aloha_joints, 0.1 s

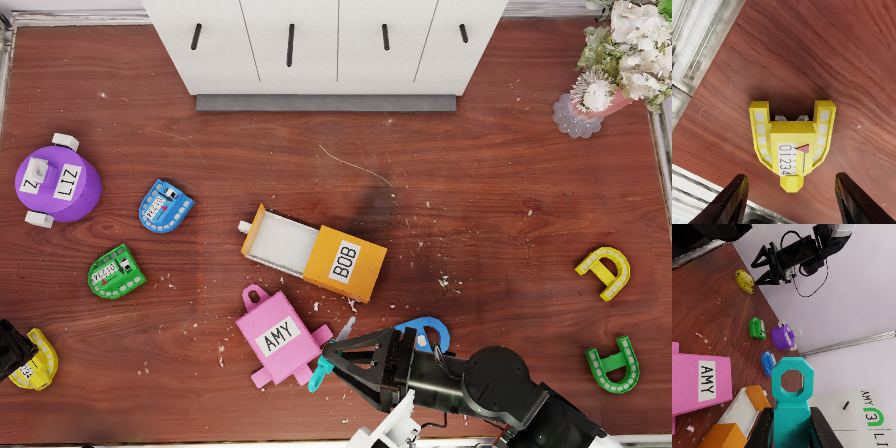R joints 51 56 27 16 -28 -72, 160 -2 217, 22 95 -20, 44 8 89, 21. L joints 43 82 51 -59 0 2, 162 453 62, -1 -1 -100, 65 -76 0, 61. Camera 159 2 859, 24 -1 -97, -2 -100 1
[0.745, 1.435, 0.885, -1.030, 0.004, 0.040, 0.64, 0.893, 0.975, 0.465, 0.287, -0.480, -1.261, 0.22]

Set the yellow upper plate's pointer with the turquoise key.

[0.736, 1.442, 0.842, -0.959, -0.004, 0.040, 0.64, 0.893, 0.975, 0.465, 0.287, -0.480, -1.261, 0.00]
